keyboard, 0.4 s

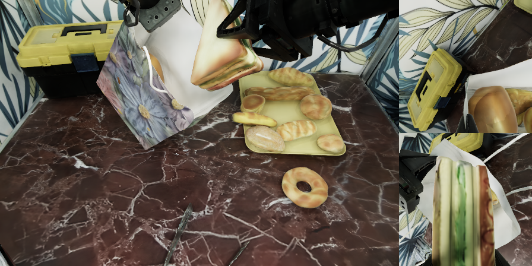R 55 164 333, -65 57 50, 74 60 29, 46. L -81 172 450, -1 63 77, 62 61 -49, 2. Camera 511, 1 74 67, 100 -1 0

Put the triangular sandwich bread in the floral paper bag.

R> a25 f33 w14 k5 q2 l3 x2 L> x2
